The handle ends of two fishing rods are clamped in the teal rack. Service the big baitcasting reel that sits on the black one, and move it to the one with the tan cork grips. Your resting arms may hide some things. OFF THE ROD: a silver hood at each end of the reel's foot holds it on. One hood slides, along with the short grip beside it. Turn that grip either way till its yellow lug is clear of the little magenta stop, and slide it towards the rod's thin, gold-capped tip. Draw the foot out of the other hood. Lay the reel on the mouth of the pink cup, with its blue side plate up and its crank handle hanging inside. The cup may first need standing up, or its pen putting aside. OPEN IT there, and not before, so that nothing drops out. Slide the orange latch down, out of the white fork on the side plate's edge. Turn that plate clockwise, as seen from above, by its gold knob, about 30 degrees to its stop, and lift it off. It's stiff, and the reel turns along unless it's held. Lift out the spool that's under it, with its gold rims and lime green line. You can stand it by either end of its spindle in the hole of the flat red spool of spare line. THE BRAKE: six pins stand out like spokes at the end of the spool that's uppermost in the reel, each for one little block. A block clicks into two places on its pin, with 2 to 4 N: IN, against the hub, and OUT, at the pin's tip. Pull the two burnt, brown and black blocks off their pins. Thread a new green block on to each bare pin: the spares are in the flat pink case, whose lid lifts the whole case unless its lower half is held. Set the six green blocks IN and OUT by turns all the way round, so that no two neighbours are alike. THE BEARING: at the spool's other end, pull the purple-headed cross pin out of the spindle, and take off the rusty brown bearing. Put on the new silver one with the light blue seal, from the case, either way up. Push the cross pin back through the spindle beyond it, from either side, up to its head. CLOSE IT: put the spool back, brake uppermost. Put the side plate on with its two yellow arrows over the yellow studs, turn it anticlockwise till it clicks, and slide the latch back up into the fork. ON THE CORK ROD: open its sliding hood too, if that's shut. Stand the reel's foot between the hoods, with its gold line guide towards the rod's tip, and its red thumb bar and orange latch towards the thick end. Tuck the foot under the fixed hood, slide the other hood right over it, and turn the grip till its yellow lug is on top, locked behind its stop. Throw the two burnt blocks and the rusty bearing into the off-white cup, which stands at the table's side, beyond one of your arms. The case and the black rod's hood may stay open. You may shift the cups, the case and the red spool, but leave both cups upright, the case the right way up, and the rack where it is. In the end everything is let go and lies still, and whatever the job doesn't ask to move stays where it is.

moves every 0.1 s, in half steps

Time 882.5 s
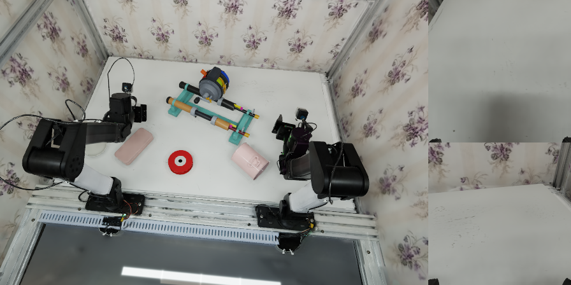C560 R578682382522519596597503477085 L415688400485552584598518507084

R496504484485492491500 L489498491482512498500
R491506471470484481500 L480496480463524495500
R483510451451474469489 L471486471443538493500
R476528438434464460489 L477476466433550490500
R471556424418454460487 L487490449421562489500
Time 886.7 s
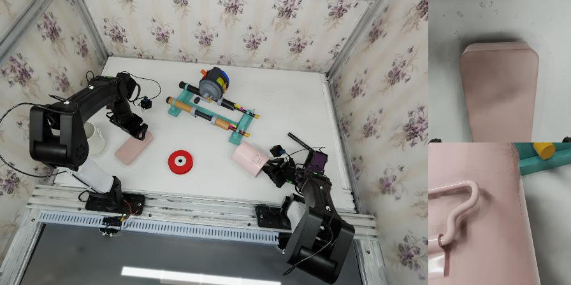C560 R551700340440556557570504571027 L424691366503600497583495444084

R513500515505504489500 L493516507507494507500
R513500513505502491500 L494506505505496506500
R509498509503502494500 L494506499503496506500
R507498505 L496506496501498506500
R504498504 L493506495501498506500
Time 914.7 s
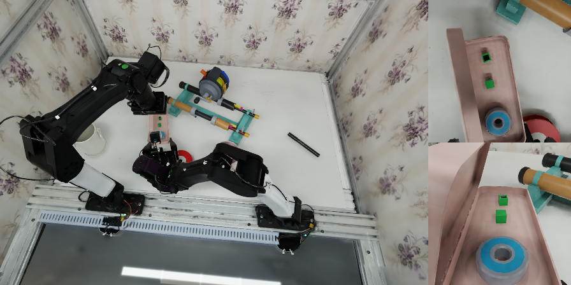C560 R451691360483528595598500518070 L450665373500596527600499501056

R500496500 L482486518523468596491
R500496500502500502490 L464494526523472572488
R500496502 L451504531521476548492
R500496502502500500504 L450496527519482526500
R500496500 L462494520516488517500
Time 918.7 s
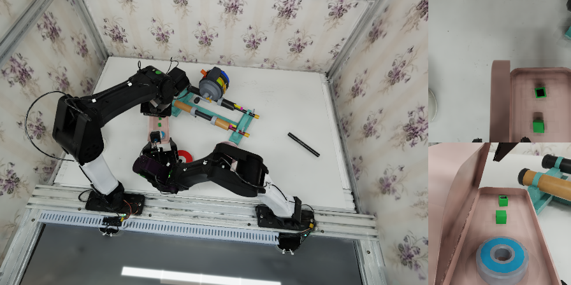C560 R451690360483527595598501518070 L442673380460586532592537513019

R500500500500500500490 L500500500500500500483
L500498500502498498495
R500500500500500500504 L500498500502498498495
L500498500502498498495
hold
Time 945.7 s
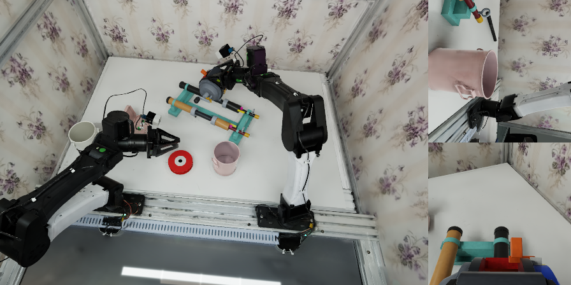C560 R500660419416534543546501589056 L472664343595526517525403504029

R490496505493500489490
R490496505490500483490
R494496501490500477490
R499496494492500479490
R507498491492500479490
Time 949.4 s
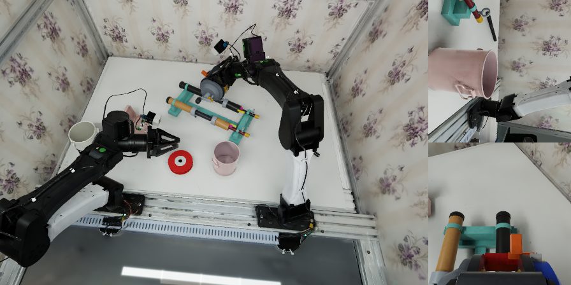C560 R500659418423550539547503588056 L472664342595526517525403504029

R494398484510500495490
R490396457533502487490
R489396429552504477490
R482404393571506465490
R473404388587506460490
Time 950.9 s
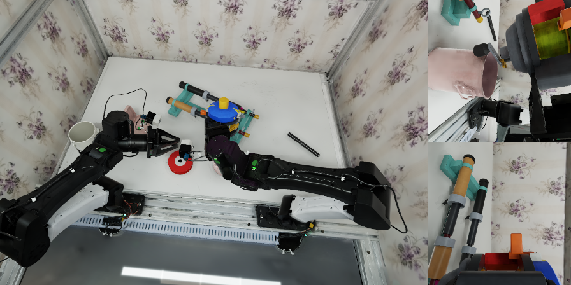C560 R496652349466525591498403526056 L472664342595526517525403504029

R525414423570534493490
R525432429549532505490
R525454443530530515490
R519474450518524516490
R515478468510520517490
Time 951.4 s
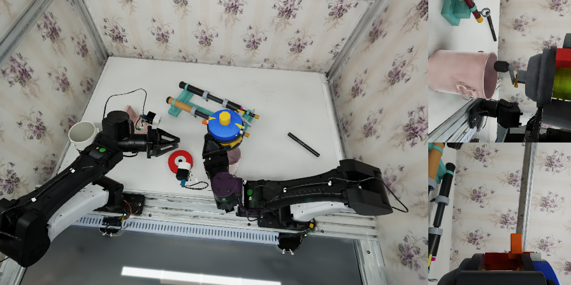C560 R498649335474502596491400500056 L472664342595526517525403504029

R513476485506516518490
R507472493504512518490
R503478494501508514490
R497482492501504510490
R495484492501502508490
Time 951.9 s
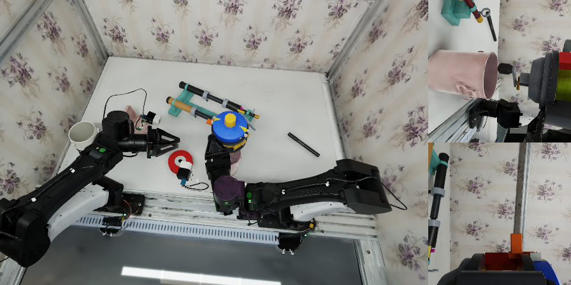C560 R500647335479500598495400499056 L472664342595526517525403504029

R493484495501500510490
R494484497501500508490
R494486499501500508490
R494488499
R496492498
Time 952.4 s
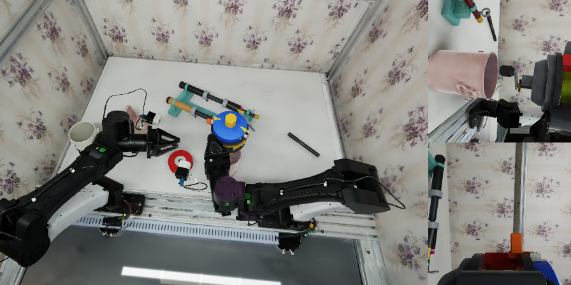C560 R499646334480498598499400498056 L472664342595526517525403504029

R498496498
R498500500
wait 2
R504520500
R510538501
R512560501
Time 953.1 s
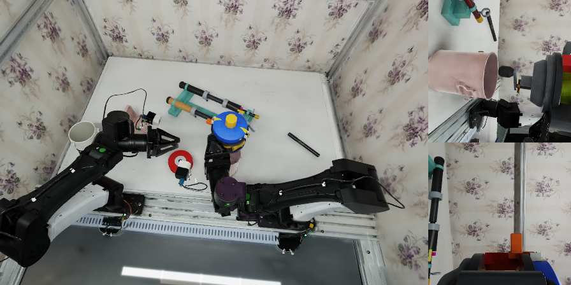C560 R499647334480498598501400498056 L472664342595526517525403504029

R514576501501498494490
R510580501
R508580501
R506574499
R506568499501498506490
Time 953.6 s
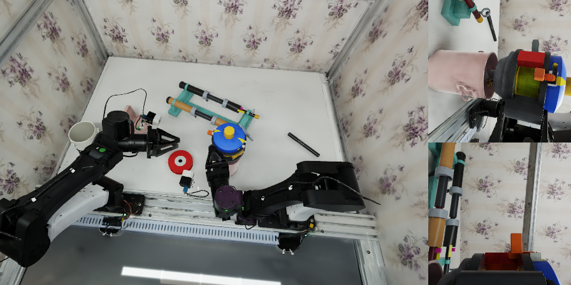C560 R500664334480499598494400498056 L472664342595526517525403504029

R508550499501498508490
R508534499499498510490
R510524499499498508490
R510524499499498506490
R510526499
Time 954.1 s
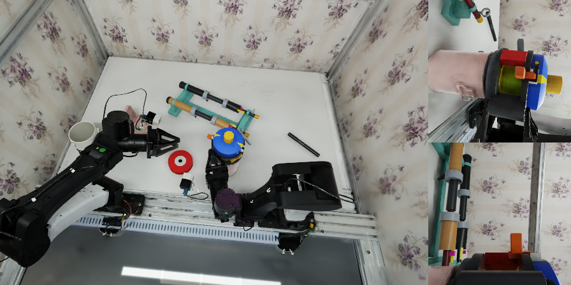C560 R500669335480498598498400498056 L472664342595526517525403504029

R512522499
R512514499
R512512499
R510514499
R510514499
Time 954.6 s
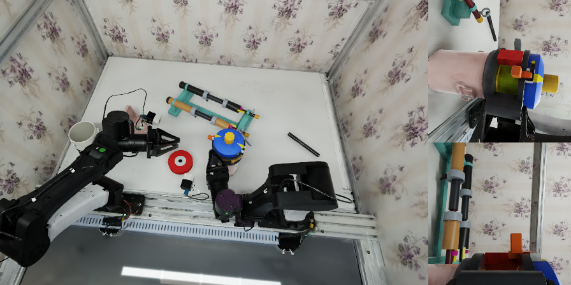C560 R501670335480498598499400498056 L472664342595526517525403504029

R508512499
R506510499
R504510500
R504510500
R504510500
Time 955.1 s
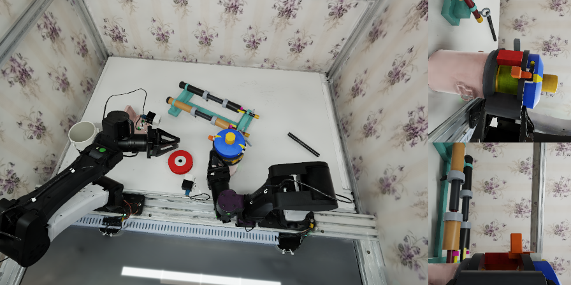C560 R501670334479498598500400498056 L472664342595526517525403504029

R504510500
R504510502 L522502500503486492500
R504510502 L542502500508472483500
R504510502 L569498505517448470500
R504510502 L581478530524424460500
R504510502 L574454557526420455500
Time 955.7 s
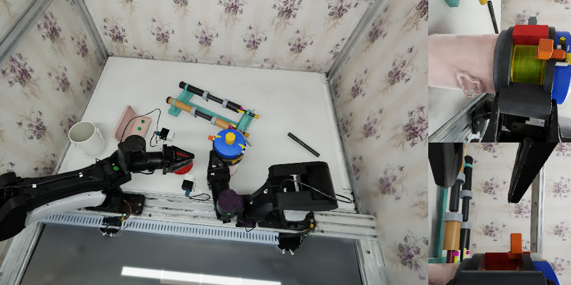C560 R501670334479498598500400498056 L486674333595523523524403502029

R504510502 L556438585523418452500
R504510502 L535418597522430454500
R504510502 L522404588520448454500
R504510502 L512392567518466456500
R504510502 L510412543513480467500
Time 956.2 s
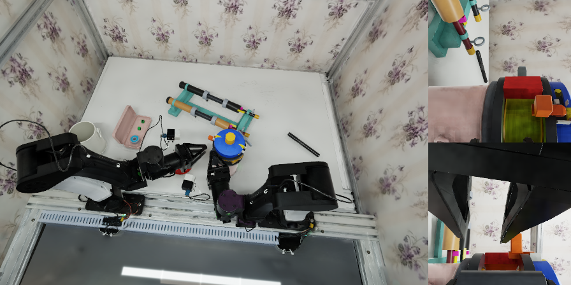C560 R501670334479498598500400498056 L494672343586511550513401498029

R504510502 L500440526508486477500
R504510502 L498456520504490484500
R504510502 L500462518503490486500
R504510502 L500466516503492488500
R504510502 L499470514503494488500
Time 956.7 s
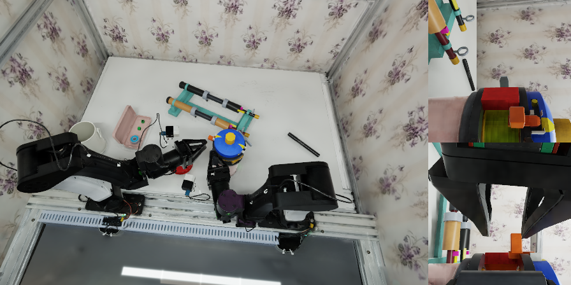C560 R501670334479498598500400498056 L494668345584504553507400497029

R504510502 L499480508501496492500
R504510502 L500490504
R504510502
R504510502
R504510502
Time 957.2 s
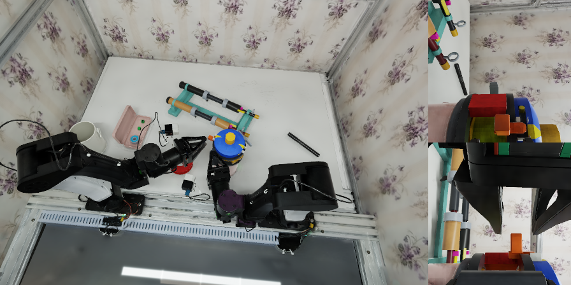C560 R501670334479498598500400498056 L494666346584501555504400496028

R504510502 L502504498
R504510502 L502504498
R504510502 L502504498
R504510502
R504510502
R504510502
R504510502 L511502507
R504510502 L523502514500500496500
R504510502 L532498519499502494500
R504510502 L532496521499500492500
R504510502 L517494514501500490500
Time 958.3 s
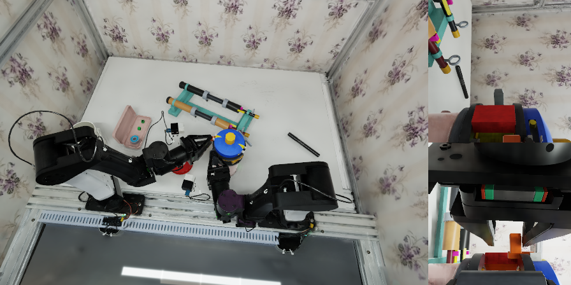C560 R501670334479498598500400498056 L499667349583502555504400497028

R504510502 L509504507501502492500
R504510502 L498514502
R504510502 L496516500
R504510502 L494524499
R504510502 L492532499
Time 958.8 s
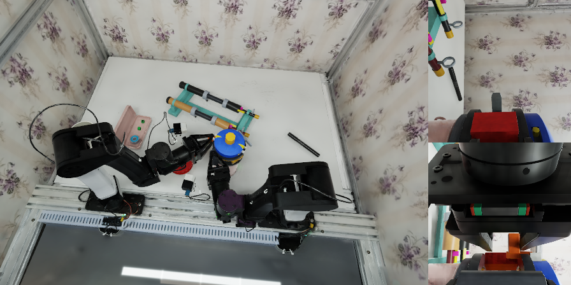C560 R501670334479498598500400498056 L501668351583497555499400496028

R504510502 L492530497
R504510502 L489526495
R504510502 L489520495499500506500
R504510502 L489518495499500506500
R504510502 L489518495499500506500
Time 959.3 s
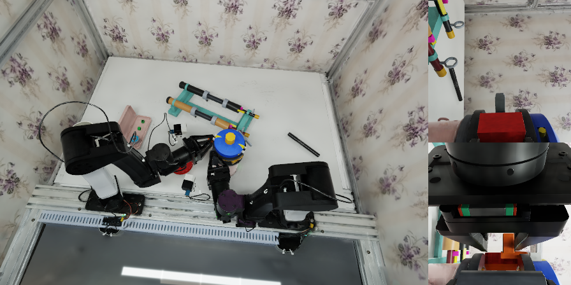C560 R501670334479498598500400498056 L501670351583496555498400496028

R504510502 L491520495499502506500
R504510502 L492518497499500506500
R504510502 L496516498499500506500
R504510502 L498514498
R504510502 L500512500
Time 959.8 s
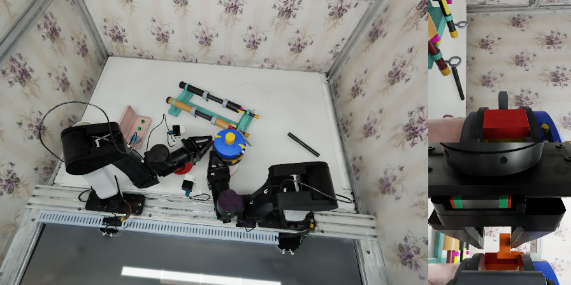C560 R501670334479498598500400498056 L500671350583497555499400496028

R504510502 L500510500
R504510502 L500510500
R504510502 L500510500
R504510502 L500510500
R504510502 L500510500
R504510502 L500510500
R504510502 L500508500
R504510502 L500508500
R504510502 L500508500
R504510502 L500508500
R504510502 L500508500
R504510502 L500508500
R504510502 L500508500
R504510502 L500508500
R504510502 L500508500
R504510502 L498496498
R504510502 L493482495
R504510502 L474482480498502502500
R504510502 L453484466500502502500
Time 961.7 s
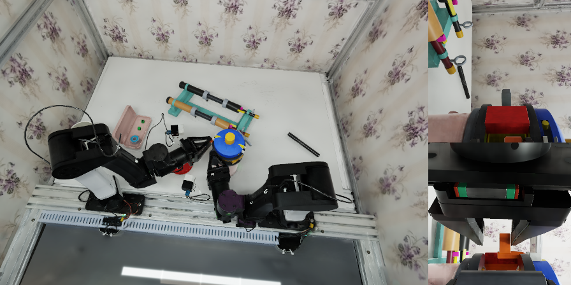C560 R501670334478498598500400498056 L497671349583501555504400497028

R504508502 L438472482516508517500
R504508502 L436458504527516534500
R506508503 L450428521542524544507
R506508501 L465432517550534560507
R506508501 L496450496547540570507
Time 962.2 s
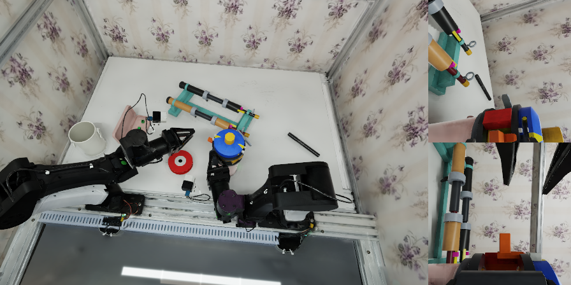C560 R501670334478498598499400498056 L483662353584513553528406479035

R506508501 L509464485543542570500
R506508501 L519464472543542570505
R506508501 L525448471549540568500
R506508501 L536430472557538567506
R506508501 L544422472561538567500
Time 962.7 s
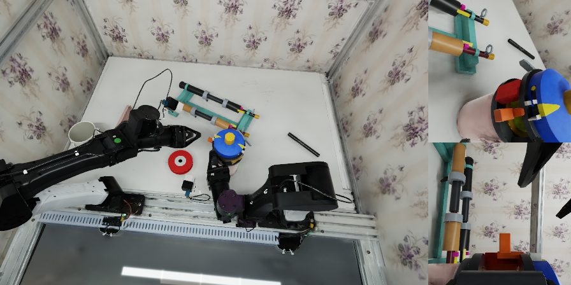C560 R501670334478498598499400498056 L488659347581547535559436450043

R506508501 L553422469563534566506
R506508501 L561422470565530566500
R504508502 L573424467562524560505
R504508502 L578424470561518554500
R506508501 L567438488552510539500
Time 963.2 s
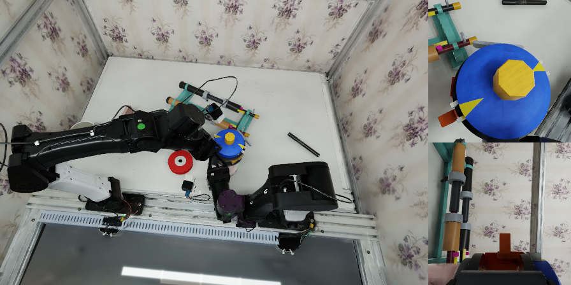C560 R501670334478498598499400498056 L504651335562572532558486419050

R506508501 L557448505542504524500
R506508501 L539466528529496507500
R506508503 L538470541521492492500
R506508501 L533460535514494483500
R504508502 L535448527512494477500
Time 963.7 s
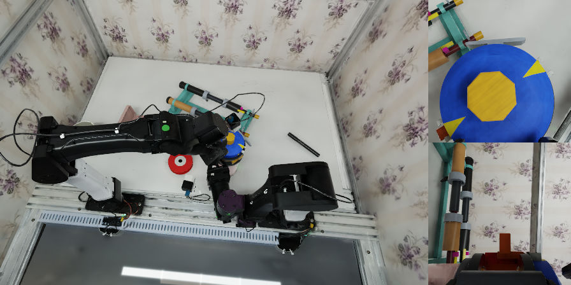C560 R501670334478498598499400498056 L507655336549578538555506417050

R504508502 L532442523511494473500
R506508501 L534440519509494471500
R506508501 L534440519509494471500
R506508501 L534440519509494471500
R506508501 L534442517509494473500
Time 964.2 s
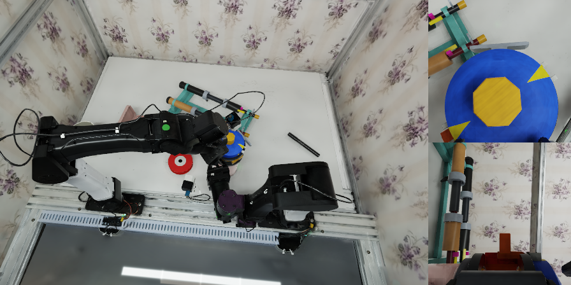C560 R501670334478498598499400498056 L508654337550577540556507417050

R506508501 L531446513508496475500
R504508502 L525456510506498479500
R506508503 L516472504502498484500
R506508501 L508484501501500490500
R506508501 L502490500
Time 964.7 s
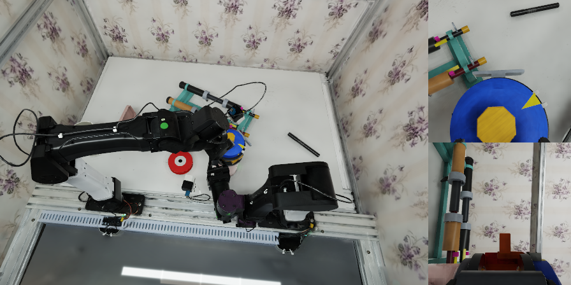C560 R501670334478498598499400498056 L512648338557570543557504418050

R506508503
R506508501 L498504498
R504508502 L498508498
R506508501 L498510498
R506508501 L498508498
R506508501 L498508498
R506508501 L498508498
R504508502 L498508498
R506508501 L498508496
R506508501 L498508496
R504508502 L498506498
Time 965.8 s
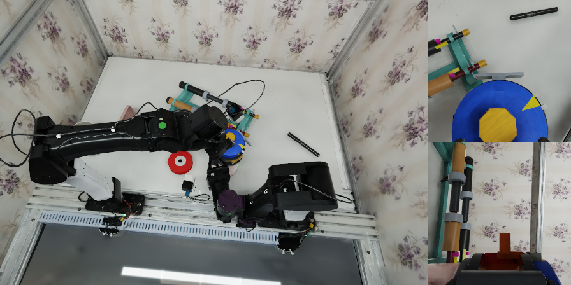C560 R501670334478498598499400498056 L511648339558569543558503418050

R506508503 L500504498
R506508501
R504508502
R504508502 L507514507498498500500
R504508502 L513524515
R506508501 L520534520496496498500
R506508501 L528536523496496496500
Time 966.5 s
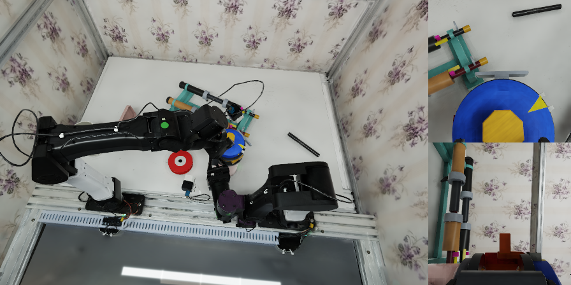C560 R501670334478498598499400498056 L512651340556570543559502419050

R506508501 L528528517
R506508501 L521514510
R506508501 L516502504
R506508503 L514500503
R504508502 L512502503
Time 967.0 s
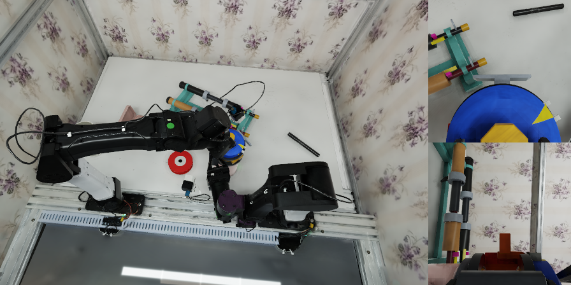C560 R501670334478498598499400498056 L513653341557570543559501419050

R506508501 L512502503
R504508502 L510504503
R506508501 L506504501
R506508503
R504508502
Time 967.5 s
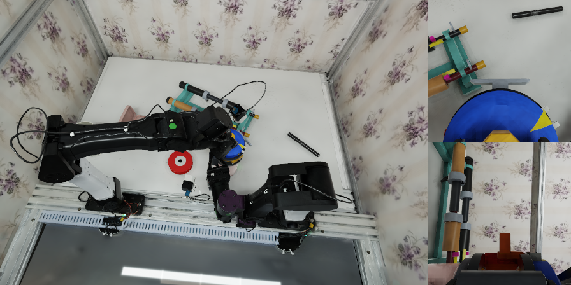C560 R501670334478498598499400498056 L515653342557570543559500419050

R506508501
R504508502
R504508502 L500500500500500500468
R504508502 L500500500500500500468
R506508503 L500500500500500500483
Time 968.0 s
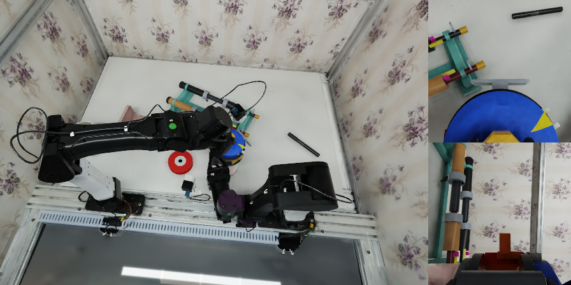C560 R501670334478498598499400498056 L515653342558570543559500419030

R504508502 L500500500500500500489
R504508502 L500500500500500500489
R506508501 L500500500500500500489
R504508502
R504508502
R504508504
R504508502
R504508502
R504508502
R504508502
R504508502
R504508502
R504508502
R506508501 L500500500500514500490
R504508504 L500500498500530500490
R504508502 L500500498502544502490
R504508502 L500500498504550502490
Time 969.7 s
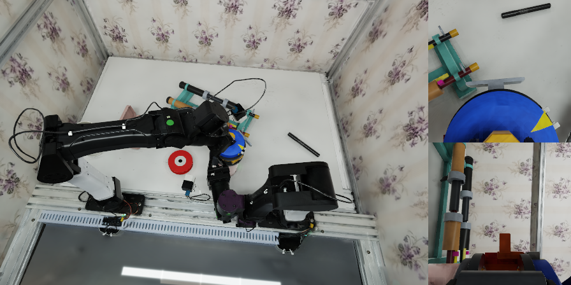C560 R501670334478498598500400498056 L515653342562570535549499413030

R504508502 L500500496504552502490
R504510502 L499500494504552500490
R504510502 L499500494502546500490
R504508502 L498500496502542500490
R504508502 L498500496502538500490
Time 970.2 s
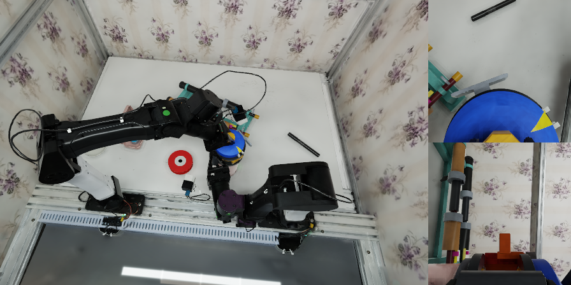C560 R501670334478498598499400498056 L515653341569570517523500403030

R504508502 L498500498502536500490
R504508502 L498500500502526500490
R504508502 L500500500502518502490
R504508502 L500502498502510502490
R504508502 L500502500502506504490
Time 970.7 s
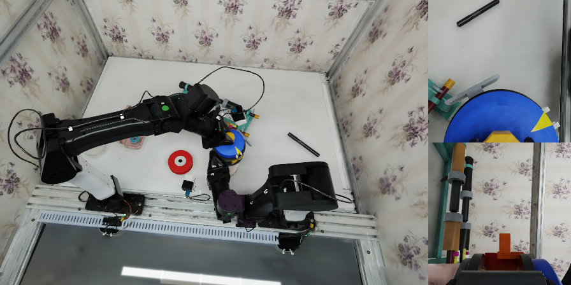C560 R501670334478498598499400498056 L515653341572569509512499401030

R504508502 L500502502502506504490
R504508502 L500502502502506504490
R504508502
R504508502
R504508502
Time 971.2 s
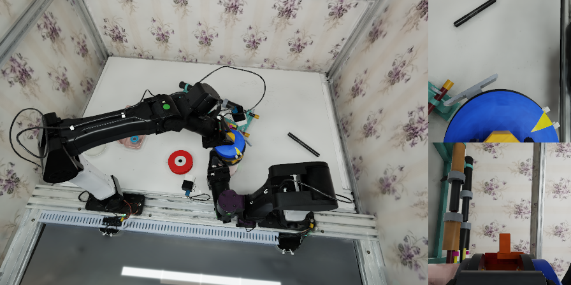C560 R501670334478498598500400498056 L515653341571570507509500400030

R504508502
R504508502 L498496502
R504508502 L498490502
R504508502 L498486502
R504508502 L498480500
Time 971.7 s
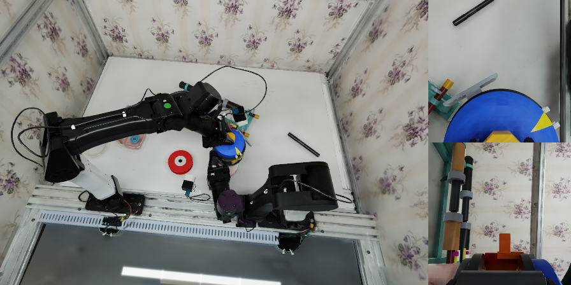C560 R501670334478498598500400498056 L515653341570571506509500400030

R504510502 L496472500
R504508502 L496466500
R504508502 L496456500
R504508502 L496446500501496494490
R504510502 L496438500501496492490
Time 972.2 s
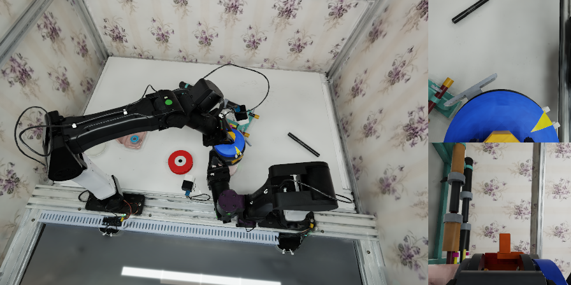C560 R501670334478498598500400498056 L515652341569573506508500400030

R506510501 L496434500501496492490
R506510501 L498436500501496492490
R506508501 L498440500501496492490
R506510501 L500454500501496494490
R506510501 L500470498499498494490
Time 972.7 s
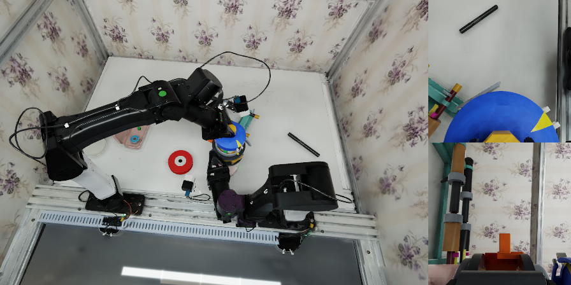C560 R501670334478498597500400498056 L515643342570571507509502400030

R506508501 L499484494
R506508501 L499488494
R506508501 L499486494
R506510501 L501486494
R506510501 L502486496
R506508501 L502486496
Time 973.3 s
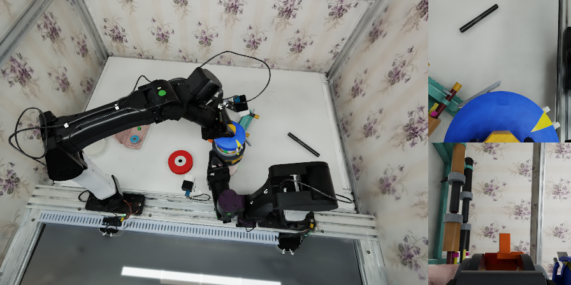C560 R501670334478498597500400498056 L515643342570571507510501400030

R506508501 L502486496
R506508501 L502486496
R506508501 L502486496
R506508501 L502488496
R506508501 L500490496
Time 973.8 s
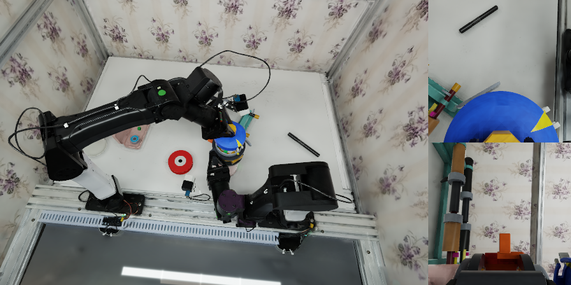C560 R501670334478498597500400498056 L515643342570571507510500401030

R506508501 L500492498
R506508501 L500492498
R506508501 L500496498
R506508501
R506510501
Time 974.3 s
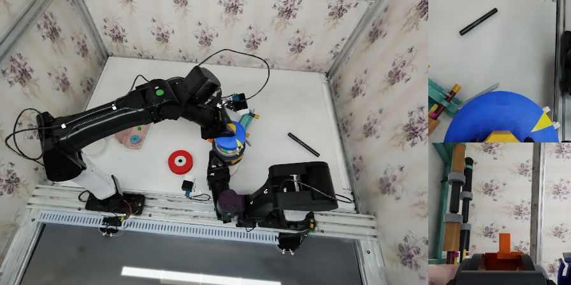C560 R501670334478498597500400498056 L515641342571570507510500400030

R506508501
R506508501
R506508501 L485492515
R506510501 L469482531
R506508501 L441482554
R506508501 L420488566
R506510501 L404510571501500506490
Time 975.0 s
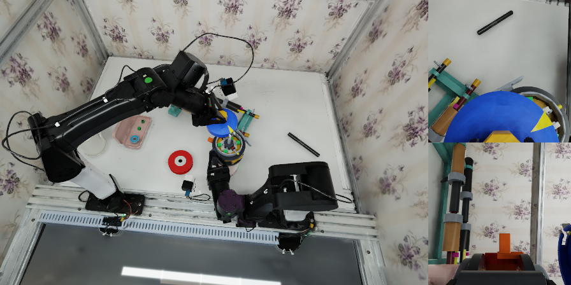C560 R501670334478498597500400498056 L506638353573568511515501401030

R506508501 L402532570499498506490
R506508501 L408562567497490508490
R506508501 L412588565493484509490
R506510501 L422600564493476507490
R506508501 L428598571496470502490
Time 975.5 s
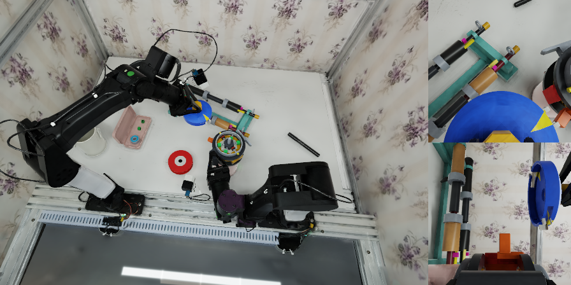C560 R501670334478498597500400498056 L487649368568571520530498405030

R506508501 L436602568500464500490
R506508501 L440604568502456500490
R506510501 L451614559504448500490
R506508501 L459618556504440500490
R506508501 L479620536504436500490
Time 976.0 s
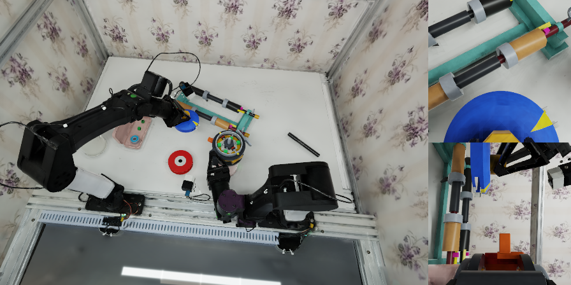C560 R501670334478498597500400498056 L475673376558573536555497417030

R506508501 L496616520506432497490
R506510501 L507602511506442497490
R506508501 L504592516506452497490
R506508501 L495578527506464497490
R506508501 L488572525506474499490
